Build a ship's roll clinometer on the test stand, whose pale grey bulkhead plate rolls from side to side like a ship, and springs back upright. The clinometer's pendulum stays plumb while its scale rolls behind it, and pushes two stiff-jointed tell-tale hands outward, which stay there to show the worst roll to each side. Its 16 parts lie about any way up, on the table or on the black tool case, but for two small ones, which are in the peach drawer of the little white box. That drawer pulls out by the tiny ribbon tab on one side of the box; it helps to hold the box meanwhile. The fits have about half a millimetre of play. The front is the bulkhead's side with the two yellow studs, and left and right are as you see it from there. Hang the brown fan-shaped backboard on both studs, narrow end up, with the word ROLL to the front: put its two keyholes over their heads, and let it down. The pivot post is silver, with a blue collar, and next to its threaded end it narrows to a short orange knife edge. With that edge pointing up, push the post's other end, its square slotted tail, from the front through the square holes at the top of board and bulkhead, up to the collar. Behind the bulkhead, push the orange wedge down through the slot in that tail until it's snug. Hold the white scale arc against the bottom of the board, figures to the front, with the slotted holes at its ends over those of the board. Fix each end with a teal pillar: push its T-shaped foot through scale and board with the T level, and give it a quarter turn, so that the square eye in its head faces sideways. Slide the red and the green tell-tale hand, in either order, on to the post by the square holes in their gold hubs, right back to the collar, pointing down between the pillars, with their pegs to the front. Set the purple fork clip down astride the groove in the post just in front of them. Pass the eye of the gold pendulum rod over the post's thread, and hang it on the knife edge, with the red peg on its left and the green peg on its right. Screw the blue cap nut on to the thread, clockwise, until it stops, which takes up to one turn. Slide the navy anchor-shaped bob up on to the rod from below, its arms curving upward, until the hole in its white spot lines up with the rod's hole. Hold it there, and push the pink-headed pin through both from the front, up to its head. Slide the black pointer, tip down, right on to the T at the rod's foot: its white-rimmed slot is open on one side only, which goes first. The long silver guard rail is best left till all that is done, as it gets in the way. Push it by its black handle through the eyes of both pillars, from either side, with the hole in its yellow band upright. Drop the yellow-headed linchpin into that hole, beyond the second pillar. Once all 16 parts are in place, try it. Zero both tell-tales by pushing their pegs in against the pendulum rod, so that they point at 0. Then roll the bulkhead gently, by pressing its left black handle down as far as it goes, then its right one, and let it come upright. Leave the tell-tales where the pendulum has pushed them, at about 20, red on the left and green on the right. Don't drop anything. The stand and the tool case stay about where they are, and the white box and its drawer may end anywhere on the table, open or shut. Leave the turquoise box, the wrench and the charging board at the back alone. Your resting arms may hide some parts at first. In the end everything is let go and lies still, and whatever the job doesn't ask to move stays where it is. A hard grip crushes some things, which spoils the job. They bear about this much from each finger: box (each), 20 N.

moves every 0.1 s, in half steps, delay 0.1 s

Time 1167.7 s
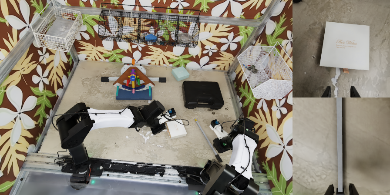C556 R594706318492597522594499534021 L530699341560578516529497404027

L481552486499512532500
L477552488498510530500
L473550490498506528500
L471550494496504526500
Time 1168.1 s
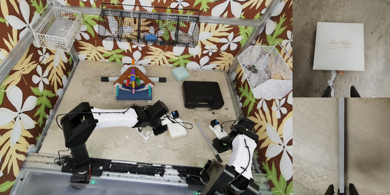C556 R594706318492597523594500534021 L531700339557581514524499403027

L472548496496502524500
L472546498498500522500
L472546498498500520500
L474540498497500518500
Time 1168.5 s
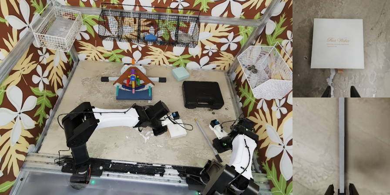C556 R594706318492597523594500534021 L530703338554583512523499403027

L480528500499498514500
L486516503501498508500
L492506505
L498502502
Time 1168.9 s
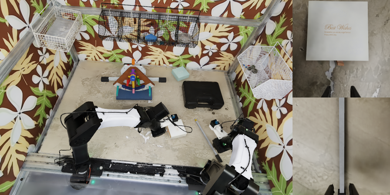C556 R594706318492597523594500534021 L528706338549586512523500403027

L498502502
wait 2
R498506502 L504506500
R498512502 L508512501
R498528506 L516526505
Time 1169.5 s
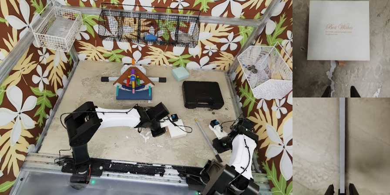C556 R593707318491597522594501535021 L528706338549587512523500403027

R503538510 L525534506
R505532512 L525524506
R507526515 L527516508
R510520519 L531506508501500492500
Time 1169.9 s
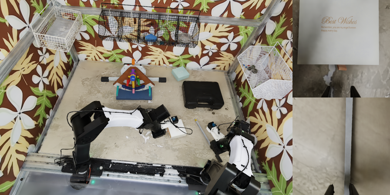C556 R592713318490597521594502535021 L529713339546588511523500403027

R507522515 L533506507501500492500
R507516513502502498500 L531502506501500492500
R507514511 L531496506503500492500
R507514511 L531494506503500492500
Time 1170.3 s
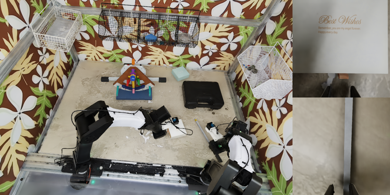C556 R592716319490597522593501536021 L530716339546588511523500403027

R505518510 L531496506503500492500
R505516508 L528496504501500492500
R507512509 L524494504501500492500
R507510509 L524492504501500492500
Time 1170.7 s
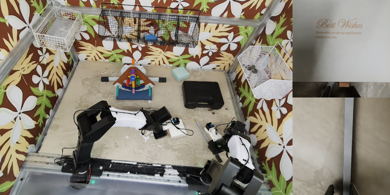C556 R592718320490597522593502536021 L531718340546588511523500403027

R507506507 L524490504501500492500
R504504506 L522490502501500492500
R506502504 L522488502502500494500
R504502504 L520488502502500494500
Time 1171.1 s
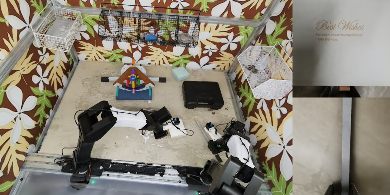C556 R592719321490597522593501536021 L532718340547588511523500403027

R504502502 L520488500502500494500
R504502502 L518490501502500494500
R504502502 L516490501
L512492501
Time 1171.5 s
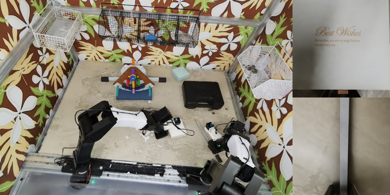C556 R593719321491597523594501535021 L533717340548587512523501403027

L506496502
hold
hold
hold
